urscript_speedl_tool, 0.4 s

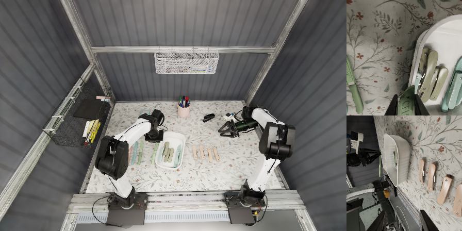R 286 716 460, -86 51 -6, 51 86 -3, 39. L -104 781 440, 9 99 10, 99 -8 -6, 19. Camera 880, 0 77 64, 100 0 0

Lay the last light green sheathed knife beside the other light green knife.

speedl(in_tool([0.000, 0.000, 0.000, 0.00, 0.00, 0.00]), a=5) # right
rq_move(143) # right
speedl(in_tool([-0.010, -0.136, 0.034, 0.16, 0.01, -0.10]), a=5) # left
rq_move(255) # left
